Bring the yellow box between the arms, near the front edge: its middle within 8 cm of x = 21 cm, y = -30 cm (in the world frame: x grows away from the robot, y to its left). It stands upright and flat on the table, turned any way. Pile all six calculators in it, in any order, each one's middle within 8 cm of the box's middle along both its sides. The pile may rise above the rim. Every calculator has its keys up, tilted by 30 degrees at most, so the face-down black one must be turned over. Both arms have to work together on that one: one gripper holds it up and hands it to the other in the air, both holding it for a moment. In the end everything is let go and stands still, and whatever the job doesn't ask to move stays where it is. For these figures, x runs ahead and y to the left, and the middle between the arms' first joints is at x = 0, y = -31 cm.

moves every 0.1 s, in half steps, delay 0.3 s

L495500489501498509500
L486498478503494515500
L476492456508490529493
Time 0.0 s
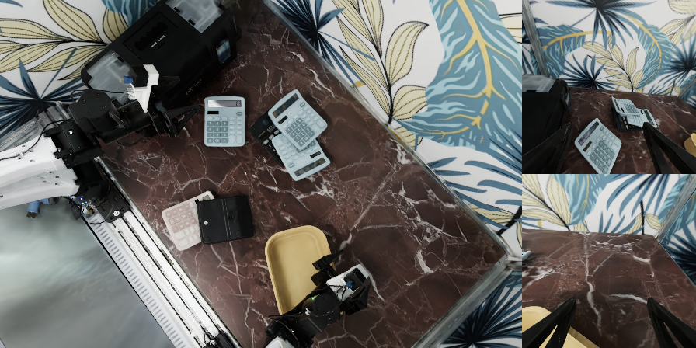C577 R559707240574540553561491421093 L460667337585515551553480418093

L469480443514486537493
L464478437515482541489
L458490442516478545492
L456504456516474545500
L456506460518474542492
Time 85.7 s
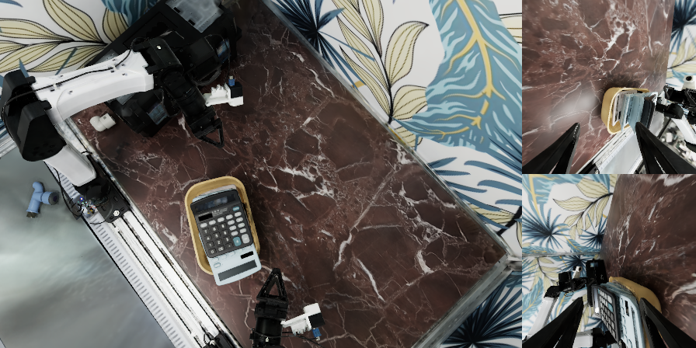C577 R509695237517531594503595468074 L475692318541580455535441427074

hold
hold
hold
hold
hold
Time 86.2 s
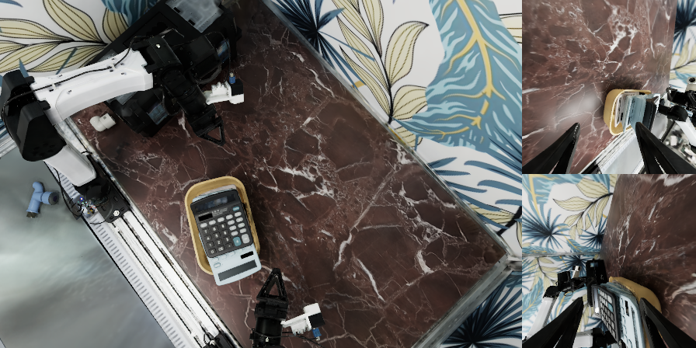C577 R509695237517531594503595468074 L475691320541581458536443426074

hold
hold
hold
hold
hold
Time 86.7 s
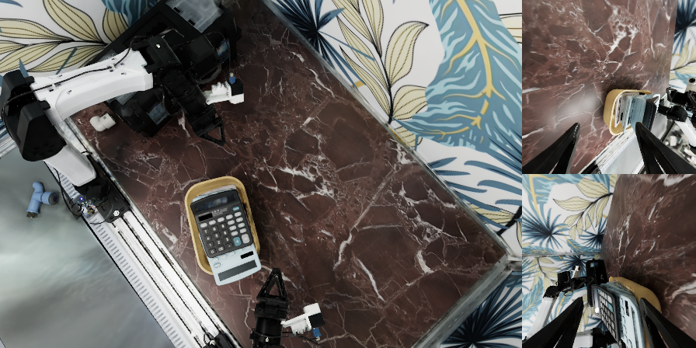C577 R509695237517531594503595468074 L475691320541581458536443426074

hold
hold
hold
hold
hold
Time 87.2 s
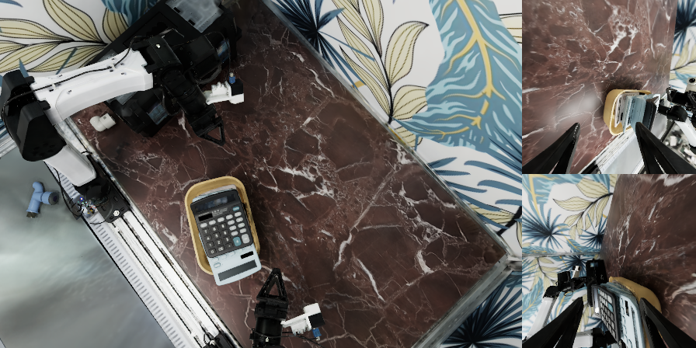C577 R509695237517531594503595468074 L475691320541581458536443426074

done
